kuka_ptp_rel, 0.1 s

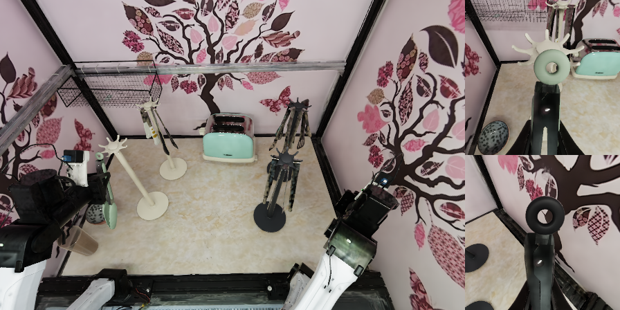R joints -43 43 66 -52 0 0, 174 -465 329, 64 -59 -48, -68 -74 0, 18. L joints -3 48 78 -56 1 0, 240 285 377, 89 -6 -45, -7 -100 0, 24. Camera -108 -95 883, 64 0 -77, -2 -100 -2

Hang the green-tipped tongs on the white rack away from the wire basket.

R: GRIP(0.0)
L: PTP_REL {A1 -0.32, A2 -0.03, A3 -0.04, A4 -0.01, A5 -0.30, A6 -0.16}
L: GRIP(0.0)
